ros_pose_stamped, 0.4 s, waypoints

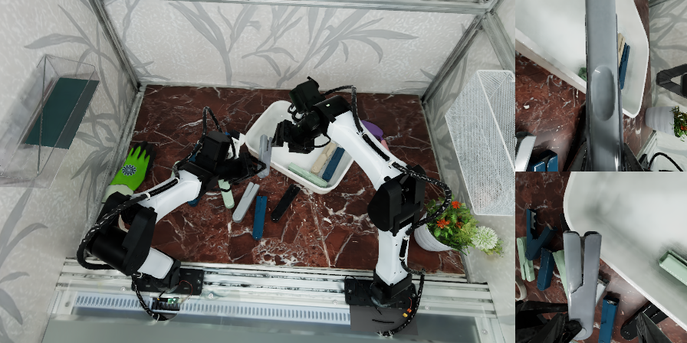R 373 -5 175, 12 45 -88, 3 -89 -45, 55. L 319 60 133, 38 -75 -54, -4 -60 80, 26. Camera -134 45 950, 47 2 -88, 6 -100 1
right_pose: {position: {x: 0.3734, y: -0.0049, z: 0.1751}, orientation: {x: -0.970, y: -0.001, z: -0.063, w: 0.234}}
right_gripper: {position: 0.0553}
left_pose: {position: {x: 0.3189, y: 0.0598, z: 0.1330}, orientation: {x: 0.875, y: 0.067, z: 0.183, w: 0.443}}
left_gripper: {position: 0.0258}

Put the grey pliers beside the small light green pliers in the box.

right_pose: {position: {x: 0.3745, y: -0.0019, z: 0.1934}, orientation: {x: -0.963, y: 0.018, z: -0.081, w: 0.256}}
right_gripper: {position: 0.0564}
left_pose: {position: {x: 0.3346, y: 0.0425, z: 0.1392}, orientation: {x: 0.845, y: 0.119, z: 0.191, w: 0.485}}
left_gripper: {position: 0.0140}
